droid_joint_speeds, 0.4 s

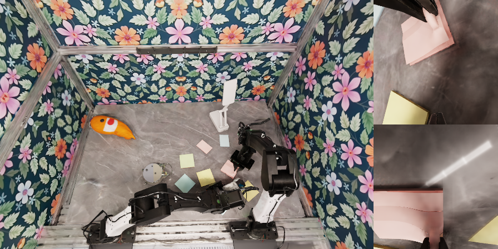R joints 1 106 66 -63 -10 39, 266 -274 40, -22 17 -96, -63 -78 1, 8. L joints -80 131 93 -27 -37 -6, 188 -186 42, 66 -24 -71, -72 -48 -50, 0. Camera -111 -15 988, 57 -1 -82, -2 -100 0

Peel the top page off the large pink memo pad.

[0.08, 0.06, 0.17, -0.10, -0.01, 0.08, 1.00, 0.00, 0.00, 0.00, 0.00, 0.00, 0.00, 1.00]
